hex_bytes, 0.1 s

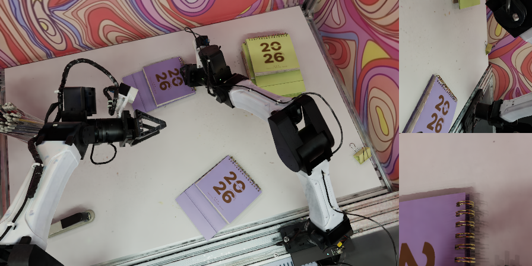R -35 766 451, -55 61 57, 83 43 34, 47. L -107 614 198, 89 41 18, 41 -91 0, 60. Camera 790, 0 96 29, 100 0 0

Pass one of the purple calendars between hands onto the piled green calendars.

7F07E58118008008009EC800800800800800800615
